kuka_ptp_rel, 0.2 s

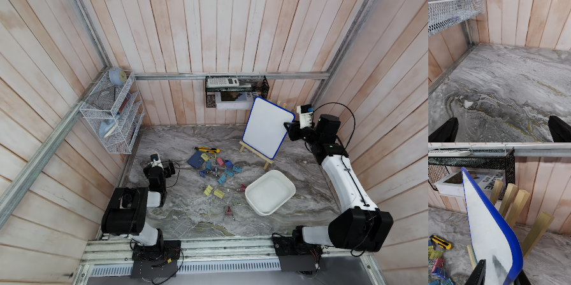R joints -7 78 72 -15 -25 -7, 434 -291 326, 89 31 -33, 31 -95 -5, 31. L joints -1 89 19 52 -13 -4, 386 338 92, 93 21 -30, 22 -97 0, 94. Camera -121 65 884, 63 -2 -78, -3 -100 0

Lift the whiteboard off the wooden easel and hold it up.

R: PTP_REL {A1 3.61, A2 0.82, A3 6.16, A4 -10.96, A5 3.77, A6 -7.79}
R: GRIP(31.0)
